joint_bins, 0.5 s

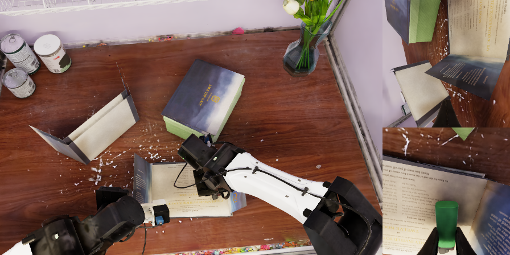R joints 49 106 70 -48 5 35, 242 -49 40, 14 2 -99, 23 -97 1, 23. L joints -59 52 41 -48 -33 43, 188 157 157, 67 -12 -73, -73 2 -68, 0. Camera 9 -6 874, 43 2 -90, 1 -100 -2

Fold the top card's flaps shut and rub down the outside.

128 128 128 129 128 128 0 119 149 103 180 122 131 0
